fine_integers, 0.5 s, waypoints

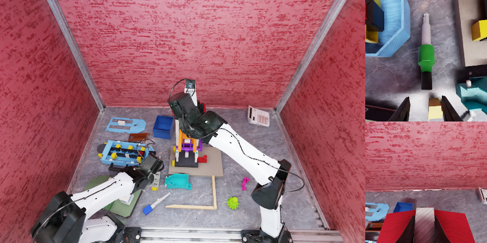R 412 18 382, 93 -1 -36, -2 -100 0, 22. L 235 182 64, 43 -5 -90, -11 -99 0, 43. Camera -122 37 898, 65 1 -76, 2 -100 1
41203,1840,38234,25880,-225,17706,2186,23522,18213,6379,30356,-1626,6949,4280

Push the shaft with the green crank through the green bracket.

39729,1802,38348,25877,-208,17703,0,23539,18232,6402,30348,-1635,6938,4172
